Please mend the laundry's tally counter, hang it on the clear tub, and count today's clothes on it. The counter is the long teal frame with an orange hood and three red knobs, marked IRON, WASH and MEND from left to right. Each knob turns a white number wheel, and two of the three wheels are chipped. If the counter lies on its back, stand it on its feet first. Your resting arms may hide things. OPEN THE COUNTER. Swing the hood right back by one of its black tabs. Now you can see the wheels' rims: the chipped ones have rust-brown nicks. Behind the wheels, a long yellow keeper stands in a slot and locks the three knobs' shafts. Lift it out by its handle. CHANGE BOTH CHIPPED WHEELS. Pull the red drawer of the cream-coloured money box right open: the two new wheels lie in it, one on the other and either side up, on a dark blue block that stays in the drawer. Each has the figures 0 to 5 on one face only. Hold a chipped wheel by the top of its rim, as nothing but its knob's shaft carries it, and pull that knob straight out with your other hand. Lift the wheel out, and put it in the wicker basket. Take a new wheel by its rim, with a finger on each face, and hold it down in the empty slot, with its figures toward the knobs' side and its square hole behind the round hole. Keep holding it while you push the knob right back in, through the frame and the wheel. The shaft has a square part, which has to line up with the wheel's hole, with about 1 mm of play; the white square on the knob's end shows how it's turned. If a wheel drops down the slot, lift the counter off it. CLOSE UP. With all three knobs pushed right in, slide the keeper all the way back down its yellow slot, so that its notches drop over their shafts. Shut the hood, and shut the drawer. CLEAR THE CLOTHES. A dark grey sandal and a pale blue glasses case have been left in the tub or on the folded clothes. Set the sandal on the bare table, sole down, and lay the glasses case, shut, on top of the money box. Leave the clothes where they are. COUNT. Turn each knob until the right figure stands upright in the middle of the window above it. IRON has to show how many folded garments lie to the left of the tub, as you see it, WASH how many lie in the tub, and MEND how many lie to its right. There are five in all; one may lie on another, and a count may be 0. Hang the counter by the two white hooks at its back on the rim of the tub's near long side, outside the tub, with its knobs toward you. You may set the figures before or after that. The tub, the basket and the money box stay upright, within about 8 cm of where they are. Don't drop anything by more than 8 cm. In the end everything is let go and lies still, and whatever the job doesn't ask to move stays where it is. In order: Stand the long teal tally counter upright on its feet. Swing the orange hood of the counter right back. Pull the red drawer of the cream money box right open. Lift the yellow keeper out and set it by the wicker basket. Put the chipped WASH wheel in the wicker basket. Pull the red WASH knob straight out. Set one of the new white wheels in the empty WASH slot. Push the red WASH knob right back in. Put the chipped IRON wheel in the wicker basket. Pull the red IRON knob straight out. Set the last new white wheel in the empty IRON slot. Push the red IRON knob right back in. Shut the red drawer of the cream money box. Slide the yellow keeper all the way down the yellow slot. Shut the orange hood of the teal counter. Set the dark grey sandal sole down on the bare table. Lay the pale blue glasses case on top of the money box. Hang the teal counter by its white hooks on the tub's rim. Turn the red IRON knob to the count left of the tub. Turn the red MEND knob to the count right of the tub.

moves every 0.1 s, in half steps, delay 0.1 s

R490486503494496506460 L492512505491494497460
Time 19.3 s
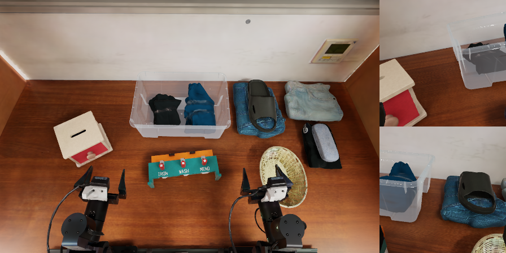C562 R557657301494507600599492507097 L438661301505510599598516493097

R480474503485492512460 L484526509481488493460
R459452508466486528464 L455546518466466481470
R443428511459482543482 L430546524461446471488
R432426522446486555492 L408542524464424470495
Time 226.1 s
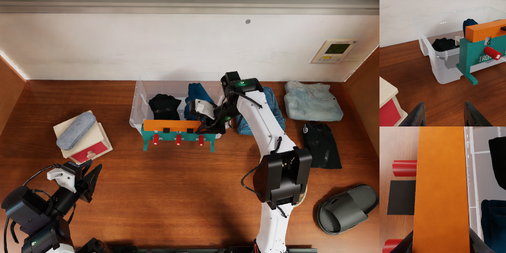C562 R508665337434575491502514599030 L432651302540526588591499459032

R499522502513500500490
R499522502511500500490
R499512496
hold
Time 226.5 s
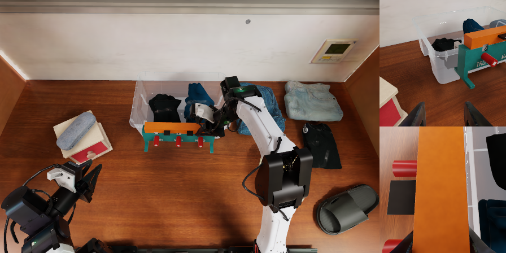C562 R508668337434575494502509600030 L432651302540526588591499459032

hold
hold
hold
hold
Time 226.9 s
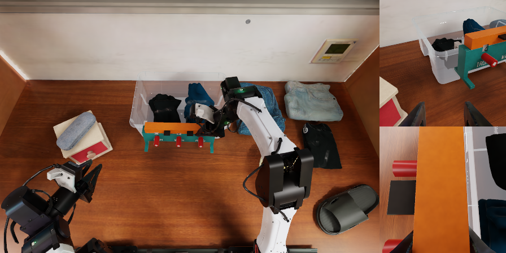C562 R508668337434575495502508600030 L432651302540526588591499459032

hold
hold
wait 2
R501506498503500499490
R501508498507500498490
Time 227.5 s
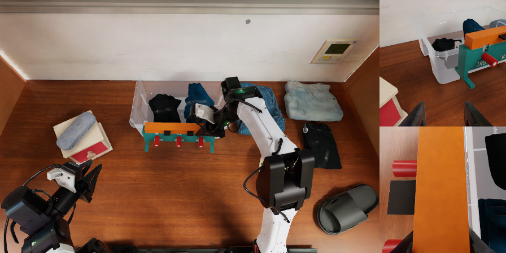C562 R508668337434575496502507600030 L432651302540526588591499459032

R501506498507500498490
hold
R497500501503500499520
R497500503502500501520
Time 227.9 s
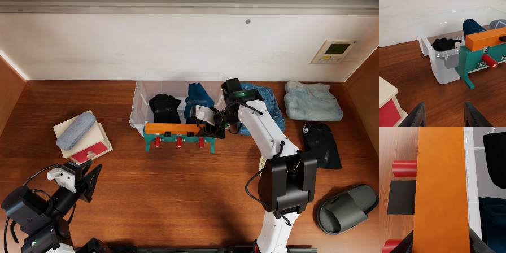C562 R509668337434575499502504600035 L432651302540526588591499459032

R495480507503500499514
R499472508501500496500
R502452505498500493500
R503438499496500492500
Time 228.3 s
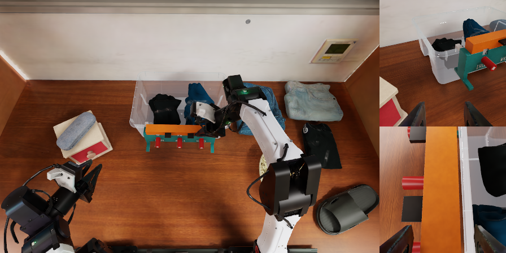C562 R508660337432573500502502600048 L432651302540526588591499459032

R502458465496500492500
R501484432495500492500
R498512416492508493500
R493532425491516495500
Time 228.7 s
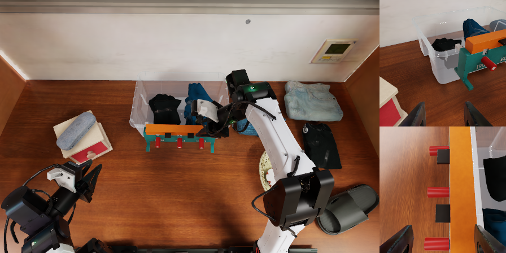C562 R507650327431573501501500600048 L432651302540526588591499459032

R488550438494534498483
R482562445494550500483
R477566451490568503491
R479570465488582504500
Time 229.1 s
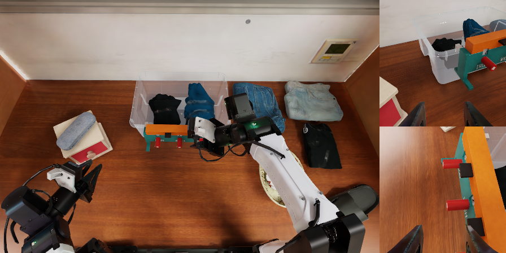C562 R502651317426564520516487598032 L432651302540526588591499459032

R482578479485592505500
R489584490483602505500
R495582502487608506500
R503578514493614508500
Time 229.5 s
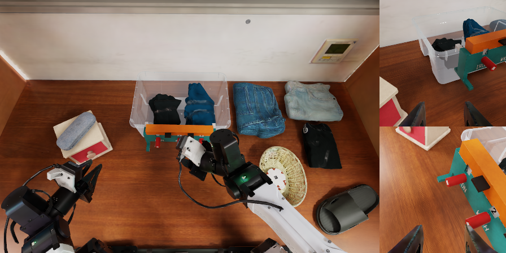C562 R490657308431553550553489584032 L432651302540526588591499459032

R511570523499620508500
R520562526505626508500
R529558532511630510500
R542558530515634512500
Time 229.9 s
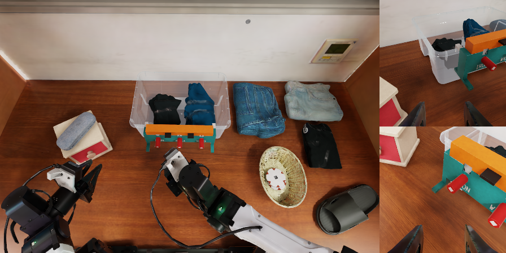C562 R483661306451547573581494558032 L432651302540526588591499459032

R559540530519628513500
R564508529528620517500
R556484529531590515500
R542480524528562512500
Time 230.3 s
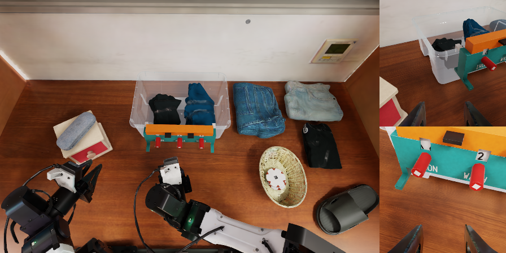C562 R487668307489544589599497514032 L432651302540526588591499459032

R534486519520540503500
R522494514517528495500
R516500510513520492500
R514504509512518490500
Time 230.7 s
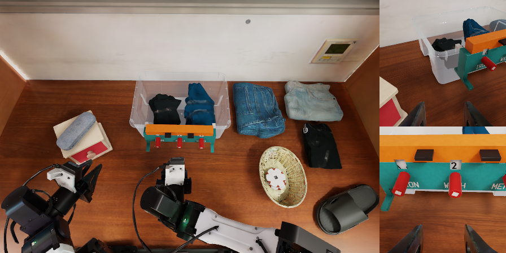C562 R490666308497539592600502503032 L432651302540526588591499459032

R512502509510514491500
R512496507509512493500
R511492504508508496500
R508494503505506498500
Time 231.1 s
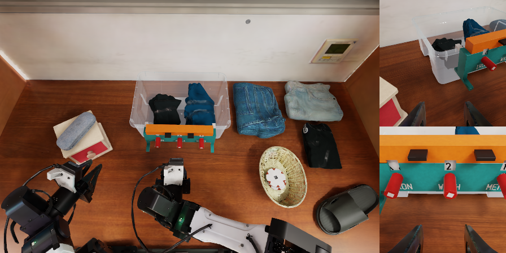C562 R491666309503536593600499497032 L432651302540526588591499459032

R506498502
hold
hold
hold
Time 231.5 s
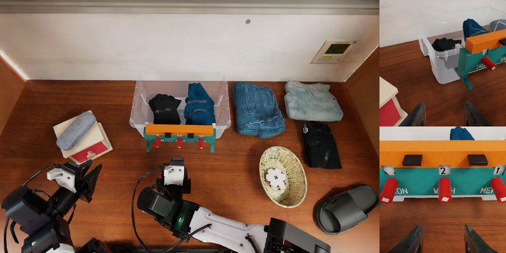C562 R492666309505534594600498496032 L432651302540526588591499459032

hold
R489514507
R478526513501500504500
R451538531509502522500
R431544545516504538500
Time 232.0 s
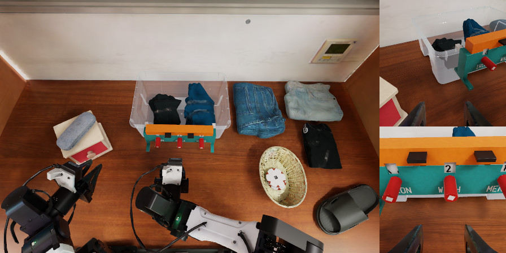C562 R487669311502532595600506496032 L432651302540526588591499459032

R428546553522506551500
R436544553525506556500
R462526546523506549500
R481512536519506541500
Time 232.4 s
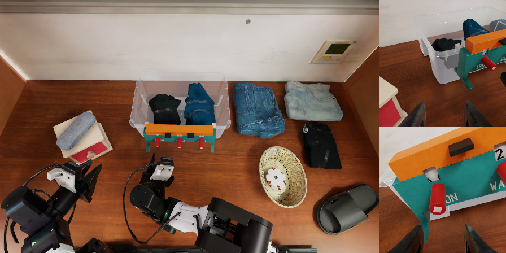C562 R472674320495514599589545498032 L432651302540526588591499459032

R494502521511504523500
R502502513502502507500
R507502511
R507502511
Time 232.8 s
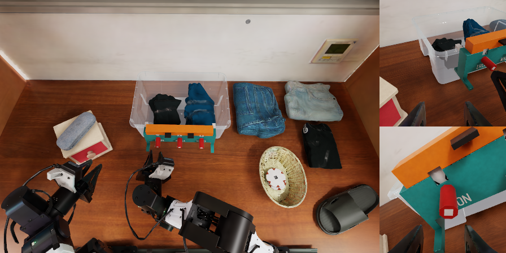C562 R471675321495510599586551499032 L432651302540526588591499459032

R507502509
R507502509
R505502508
R501500504
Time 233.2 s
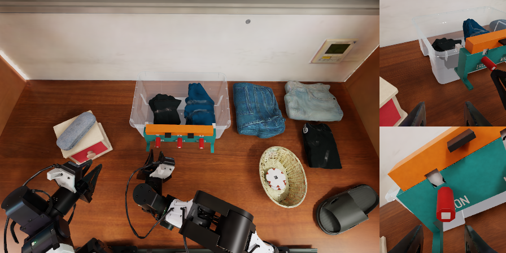C562 R472675322497511599586551498032 L432651302540526588591499459032

hold
hold
hold
R501496515
R504492531500502500500
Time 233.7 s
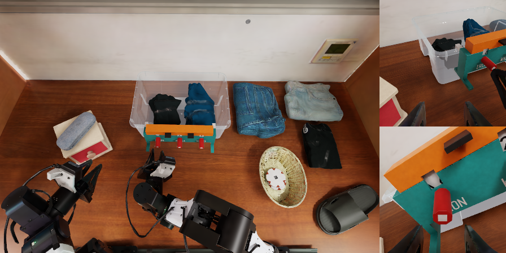C562 R473675323497511599586551497032 L432651302540526588591499459032

R504494542
R498498540496498499500
R496506524497496497500
R494508511
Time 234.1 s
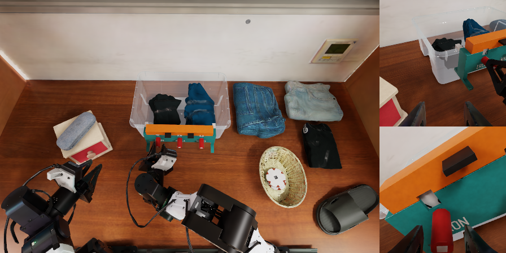C562 R474674329499512599586551495032 L432651302540526588591499459032

R491504501499496504478
R491502501500496506478
R491502501499498480489
R491502501499498451494
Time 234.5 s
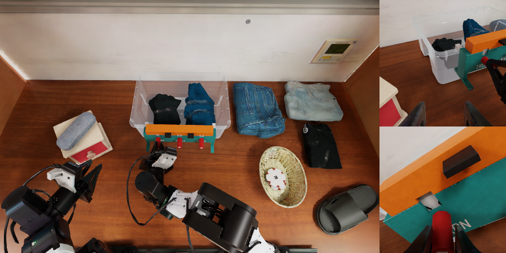C562 R474674329498512599586551495017 L432651302540526588591499459032

R494504500497498414494
R499506497496498388494
R501506496498498412504
R501508496499500444500
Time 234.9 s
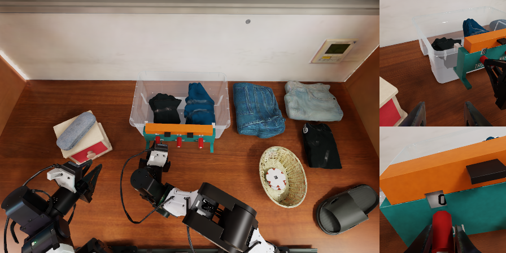C562 R473673330502514599599512497017 L432651302540526588591499459032

R503508497500502470500
R503508497500502483500
R501508496500502487516
R501508496501502492516
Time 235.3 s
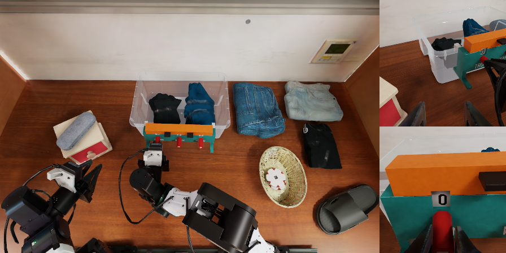C562 R473673330502514599600502497022 L432651302540526588591499459032

R499506478500502494510
R496502458
R496502446501500498500
R505504440499502496500
